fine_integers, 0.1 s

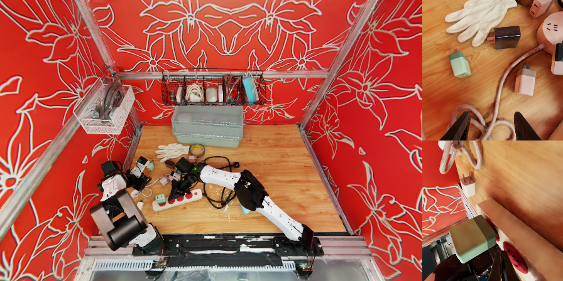R 198 271 47, -47 68 -56, 12 -58 -81, 0. L 291 404 95, 59 -28 -76, -47 -88 -4, 50. Camera -128 63 883, 64 1 -77, 0 -100 -1
19836,27147,4688,-21687,-4080,4751,0,29062,40392,9507,27421,-7121,10277,5011

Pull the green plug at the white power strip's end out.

19858,27243,4984,-21628,-4119,4701,0,25184,38323,11169,26806,-10218,8723,5070
